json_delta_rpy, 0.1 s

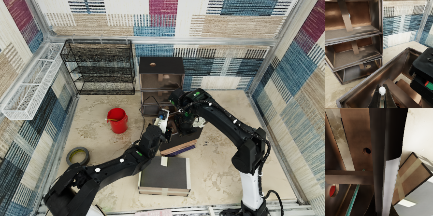R 322 -48 167, 2 11 -99, -95 -30 -5, 9. L 361 18 213, 87 -44 -21, -46 -89 -1, 4. Camera -118 92 888, 64 -7 -77, -7 -100 3

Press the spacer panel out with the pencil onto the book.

{"right": {"position": {"x": 0.0, "y": -0.3, "z": 0.2}, "grip": 0.00}, "left": {"grip": 0.00}}
